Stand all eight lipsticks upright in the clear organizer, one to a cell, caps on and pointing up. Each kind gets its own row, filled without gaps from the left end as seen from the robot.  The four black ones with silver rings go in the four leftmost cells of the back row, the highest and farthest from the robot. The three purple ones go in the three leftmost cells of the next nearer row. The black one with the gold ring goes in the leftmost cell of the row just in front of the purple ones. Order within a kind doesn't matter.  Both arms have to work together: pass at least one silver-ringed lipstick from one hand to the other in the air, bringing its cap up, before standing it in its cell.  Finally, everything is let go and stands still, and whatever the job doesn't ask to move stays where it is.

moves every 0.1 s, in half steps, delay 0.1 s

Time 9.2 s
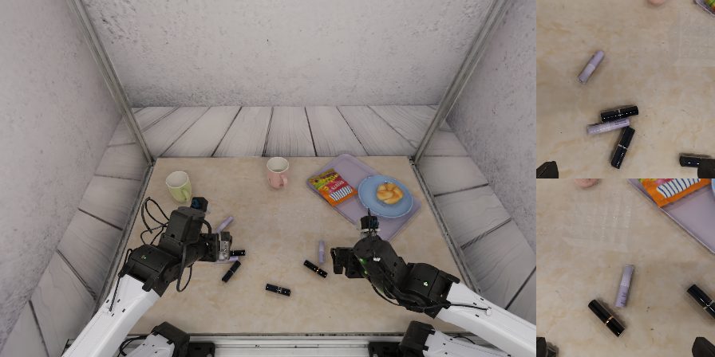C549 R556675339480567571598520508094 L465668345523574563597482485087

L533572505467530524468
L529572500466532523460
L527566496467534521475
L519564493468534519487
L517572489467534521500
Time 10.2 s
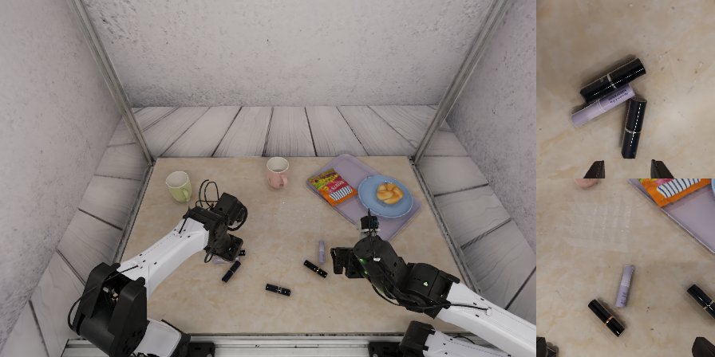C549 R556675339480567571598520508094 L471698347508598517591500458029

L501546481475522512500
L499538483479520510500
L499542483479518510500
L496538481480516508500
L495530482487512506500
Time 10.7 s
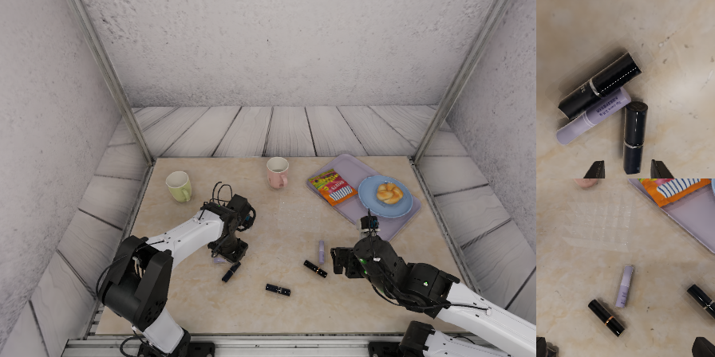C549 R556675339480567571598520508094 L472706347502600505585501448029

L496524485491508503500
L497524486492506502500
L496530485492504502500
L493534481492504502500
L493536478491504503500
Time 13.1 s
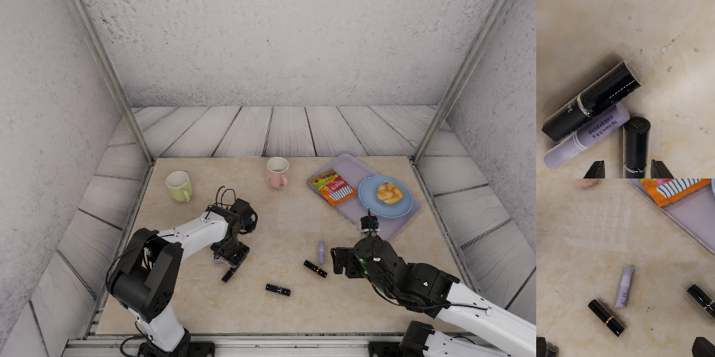C549 R556675339480567571598520508094 L473712348501600503584501445029

L493512481492502502500
L493512481492502502500
L493512481492502502500
L493512481492502502500
L493512481492502502500
L494510484492502502500
L496506488494502501500
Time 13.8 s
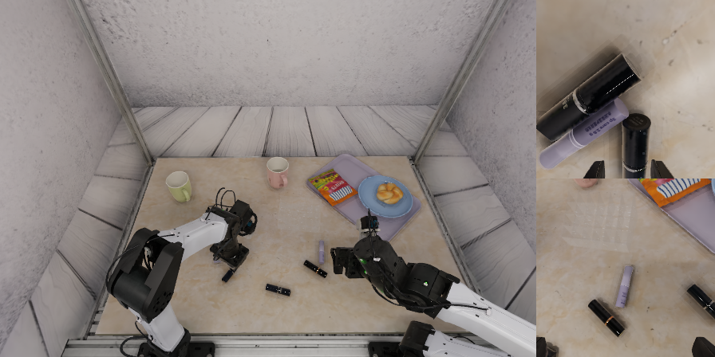C549 R556675339480567571598520508094 L472713347500600502583501445029

L498502492
L497500493
L497500493
L497500493
R510500507512490496500 L501504491
R519500511526482491500 L506508487498502499500
R524504514535472487494 L507514490
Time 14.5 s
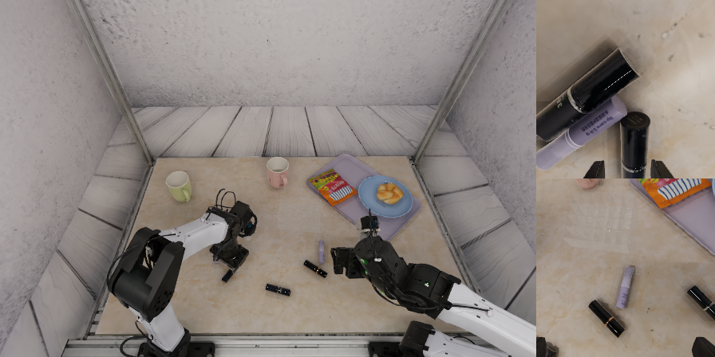C549 R556674339479565573597520511094 L472714346500600500583500444029

R525508517540468483494 L506518494
R517508518541462482488 L504526501
R509504518545458479491 L505534503
R505500518547456481486 L503536499
R499498519548454479490 L503532499499500497500
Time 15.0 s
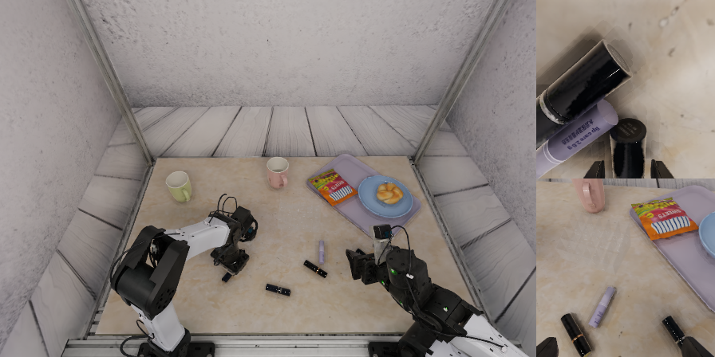C549 R565676341473548583596508526078 L472718344499600499582500443029

R494494520544454481479 L501528496498500499500
R489488524543454483484 L497528491494500501500
R477480521534460489489 L496526488494500501471
R467478517527466492500 L495526489494500501471
R460478514518472495500 L503518492496500499481
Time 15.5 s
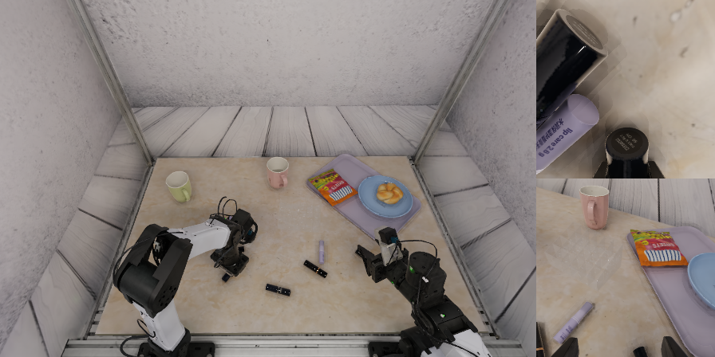C549 R570677346465534587591492540053 L471720344498600499582501443019

R467482514511480498500 L506512499498500496481
R475484512508486498500 L508502503501500496481
R478480512509490501500 L509492508503500495490
R480474508509490501500 L511480509507500493490
R483472508509492501500 L512468511514500490490
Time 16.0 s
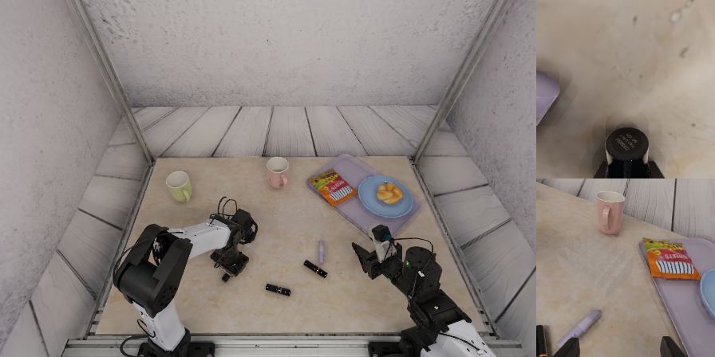C549 R566677348459534585588489547052 L471720344498600499582501443019

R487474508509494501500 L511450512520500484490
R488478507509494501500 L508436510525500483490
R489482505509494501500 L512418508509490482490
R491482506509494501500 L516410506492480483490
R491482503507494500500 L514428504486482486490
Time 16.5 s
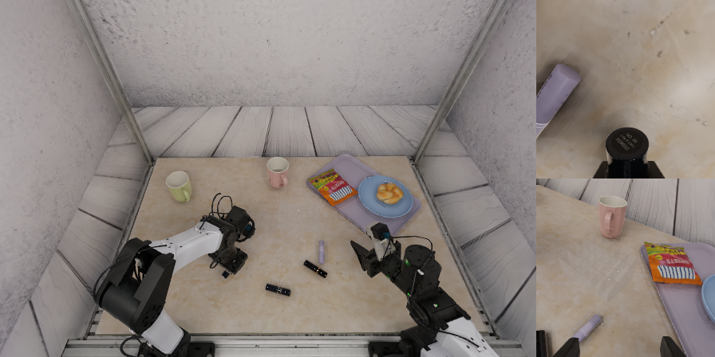C549 R565675349458532585587489547052 L473712345506600507583499444019

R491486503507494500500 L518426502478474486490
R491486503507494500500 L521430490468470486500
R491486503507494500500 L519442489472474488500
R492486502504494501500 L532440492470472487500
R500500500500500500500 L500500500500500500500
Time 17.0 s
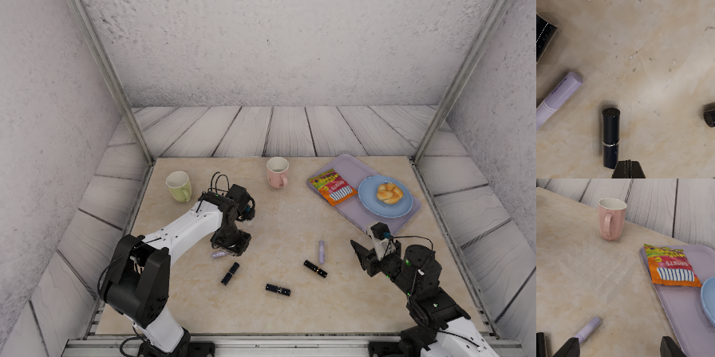C549 R565675349458532585587489547052 L478698348514599499588487455000

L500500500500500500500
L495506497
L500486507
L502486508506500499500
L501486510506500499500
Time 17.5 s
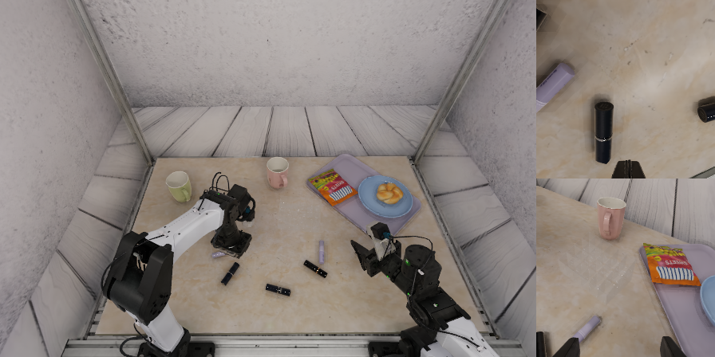C549 R565675349459532585588489547052 L478699347514599495589485457000

L484500502517502499538
L469514496527506499538
L466540497539510499525
L477546513546510499500
L492536533544508498500
L503530543542508499500
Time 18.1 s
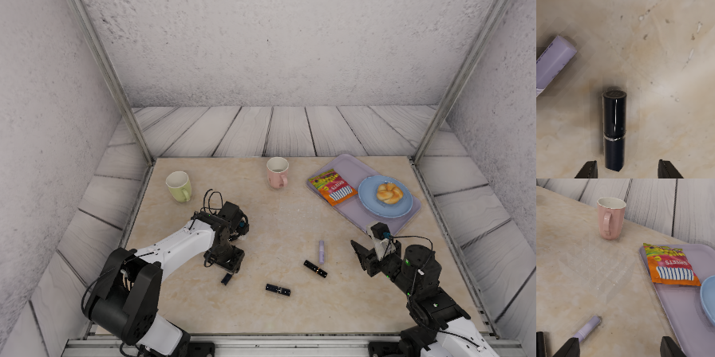C549 R565675349459532585588489547052 L472708341513599504587491452038

L510520547538506497500
L511518541537506496500
L510508535529504496500
L511502534524502497500
L511496534519502496500
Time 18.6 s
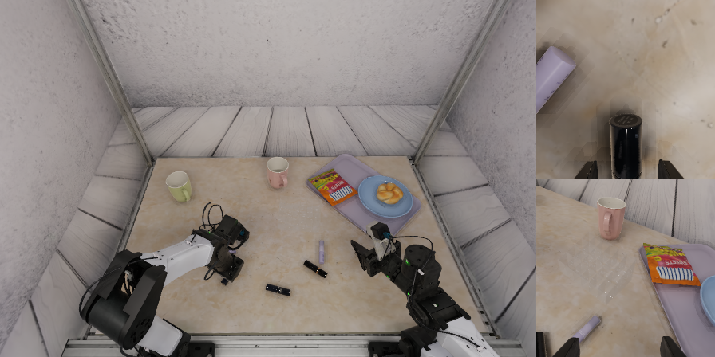C549 R565675349459532585588489547052 L472717343513598515586497448038

L508500527517500497500
L504506519511500498500
L503510514509500501500
L503512517507500500500
L503512514507500500500
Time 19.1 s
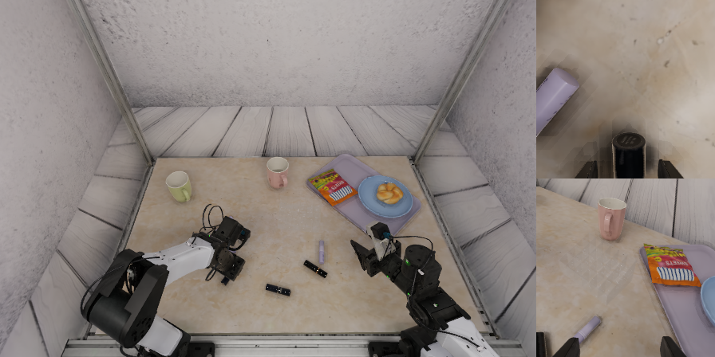C549 R565675349458532585587489547052 L473718345515597520585498448038

L503506514507500500500
L501500513507500500500
L503496514507500500500
L501496513507500500500
L501496510
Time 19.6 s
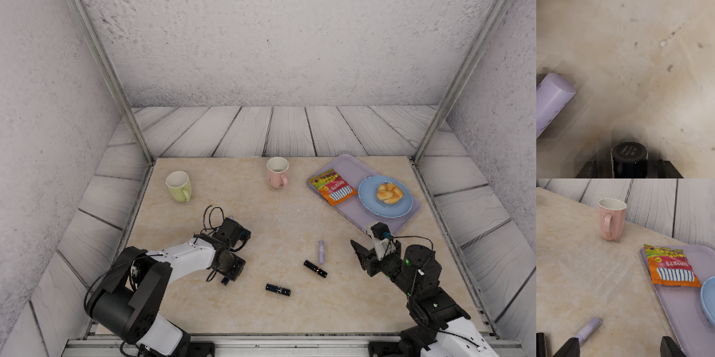C549 R565675349458532585587489547052 L473720345515597521585498448038

L501496510
L499498509
L501496510
L501496510
L501496510
L501496510
L501496510
L501496510
L501496510
L500496507
L501496506
hold
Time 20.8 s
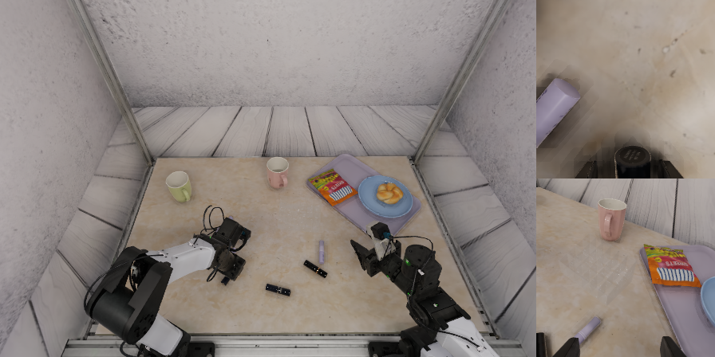C549 R565675349458532585587489547052 L473720346515596523585499448038

hold
hold
R483488511500488493500 L497502498499500502462
R467474521500478486500 L494508494497500501462
R452464533500468478500 L497502498499500502481
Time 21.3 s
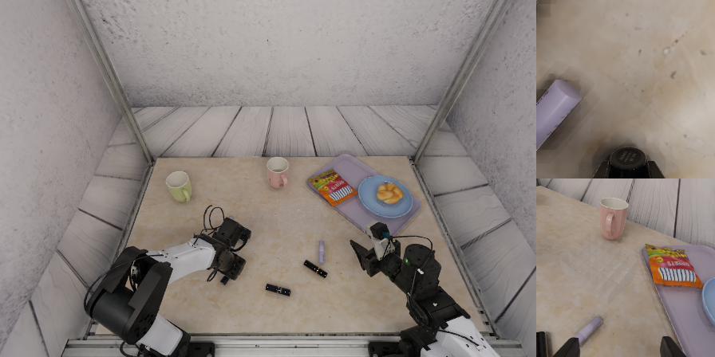C549 R564675350457533584586488549052 L473720346514596523585500448019

R444458537502462475500 L500496500500500500481
R438468536503458473500 L502492501501500498481
R434480531502456472500 L502488501505500496490
R432492530500456471500 L503466502514500493490
R433498528499456473500 L503442502523500487490
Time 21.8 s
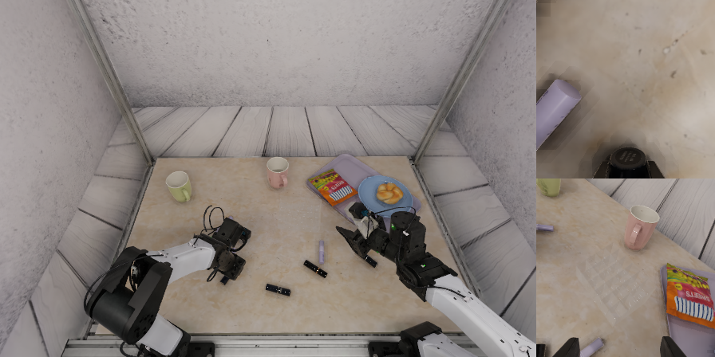C549 R553669360445542572570477567052 L473719346515596523585500448019

R438496524501460474500 L505424503511490481490
R443500520499462476500 L506422506491478477490
R451504513498466477500 L508428503472472477490
R457506510496470481500 L510428499463466473490
R462508506495476482500 L513434492457464471490
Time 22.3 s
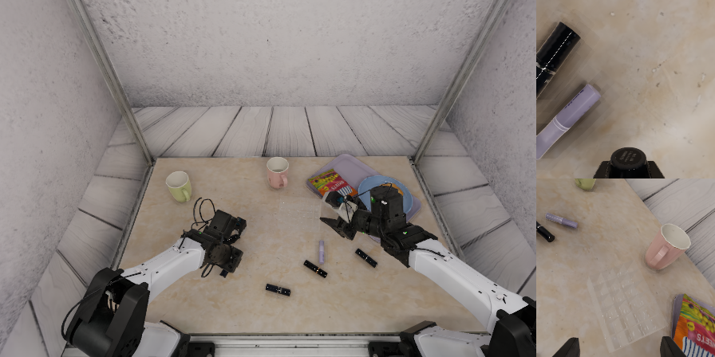C549 R541667367436549559549467581052 L474706349522593528589493454019

R463508504494478484500 L514438483452464471490
R467510502493484488500 L518440483451464470490
R473510501494488491500 L523438487451464470490
R478512497493492493500 L529438493449464468490
R481508499493496496500 L533438498449462468490
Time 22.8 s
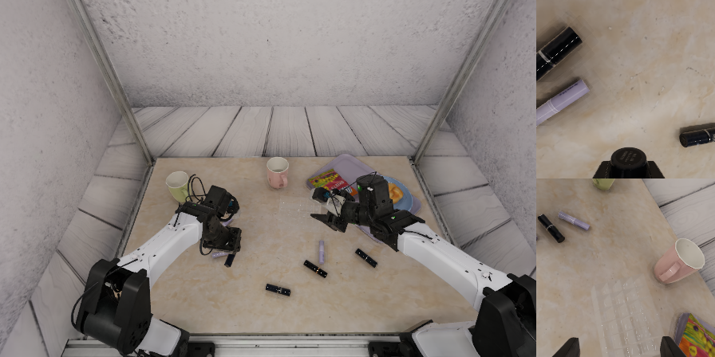C549 R534666369433553552538464585052 L477694351532594513593471477019

R484506502493498496500 L538442501449462468490
R489506502495500497500 L541444503450462467490
R493508503495502497500 L545448508450462467490
R496510502493502496500 L547448512450460467490
R498508503495504497500 L551452517452460468490
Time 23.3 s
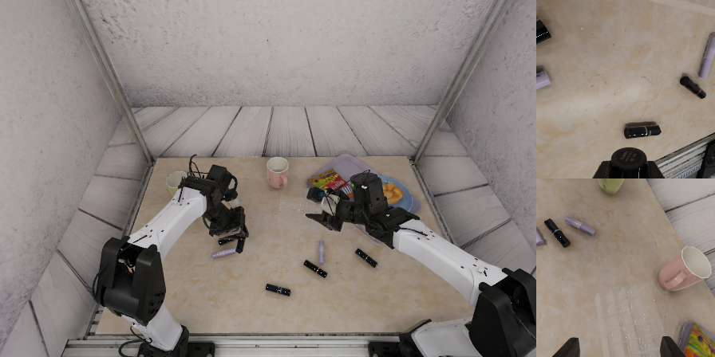C549 R531666369432554550535464586052 L484684356546589500588454505019

R499508504495504497500 L553454518452460468490
R501508503495504497500 L555458522450460467490
R502510504495504497500 L556462525450462467490
R502508504494504498500 L558466529450462467490
R502508504494504498500 L559466530450460467490
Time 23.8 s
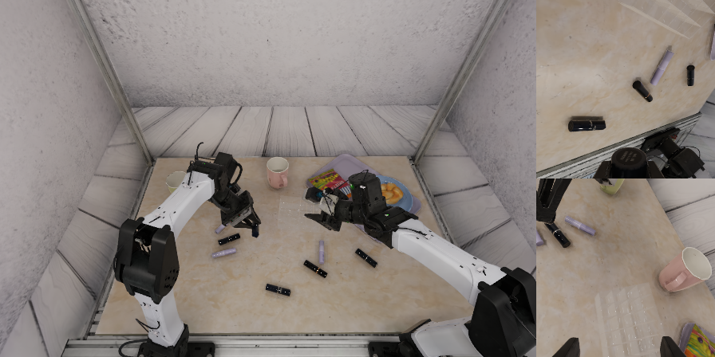C549 R530666369432554550535464586052 L493679362561579491576445534019

R502508504494504498500 L560466533450460467490
R502508504494504498500 L563466535451462465490
R502508504494504498500 L564466540454462465490
R502508504494504498500 L566466539454462465490
R503508502494504498500 L552468527466472472490
